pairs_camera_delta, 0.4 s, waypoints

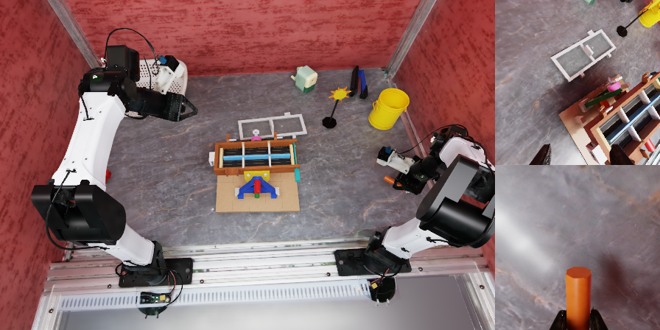R 463 58 854, -10 37 92, 64 -69 35, 15. L -160 -146 738, 61 1 79, 76 26 -59, 45. Camera 831, -2 -49 -87

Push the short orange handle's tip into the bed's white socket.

R: position x=-75 y=-78 z=-18 rotation rx=+11.7 ry=-18.0 rz=-5.3 grip=-15 | L: position x=+118 y=-46 z=-15 rotation rx=+25.9 ry=+16.3 rz=+20.1 grip=+1
